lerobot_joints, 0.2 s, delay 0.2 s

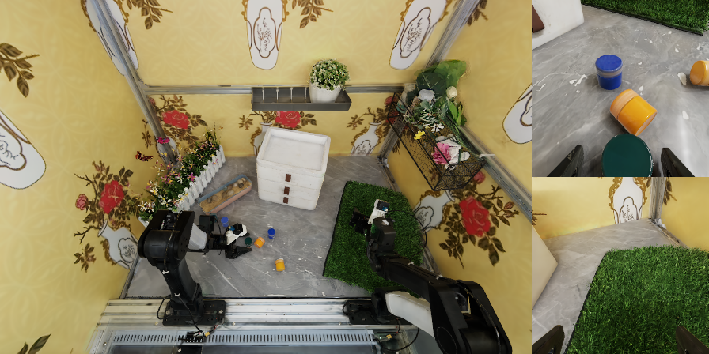R joints 4 64 9 34 16 12, 319 -331 114, 92 -21 -34, -25 -96 -9, 93. L joints -4 104 24 18 63 57, 248 143 20, 16 -90 -40, -98 -19 3, 62. Camera -129 59 875, 65 1 -76, 0 -100 -1
{"right_j1.pos": 3.8, "right_j2.pos": 63.6, "right_j3.pos": 9.2, "right_j4.pos": 33.7, "right_j5.pos": 15.9, "right_j6.pos": 12.3, "right_grip.pos": 100, "left_j1.pos": -3.6, "left_j2.pos": 104.0, "left_j3.pos": 23.9, "left_j4.pos": 18.0, "left_j5.pos": 63.4, "left_j6.pos": 57.4, "left_grip.pos": 67}

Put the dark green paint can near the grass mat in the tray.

{"right_j1.pos": 3.8, "right_j2.pos": 63.6, "right_j3.pos": 9.2, "right_j4.pos": 33.7, "right_j5.pos": 15.9, "right_j6.pos": 12.3, "right_grip.pos": 100, "left_j1.pos": -3.7, "left_j2.pos": 103.8, "left_j3.pos": 22.8, "left_j4.pos": 20.9, "left_j5.pos": 61.9, "left_j6.pos": 56.0, "left_grip.pos": 66}
